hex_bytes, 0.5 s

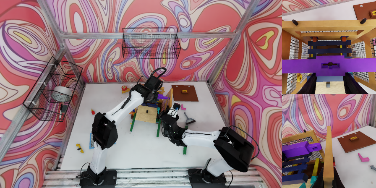R 172 719 476, 16 16 97, 94 27 -20, 12. L 54 694 540, 12 82 56, 98 0 -21, 44. Camera 905, 0 77 63, 100 1 0

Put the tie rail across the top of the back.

7FA7C77FB7E47FE7A0FFF800800800800800800FFF
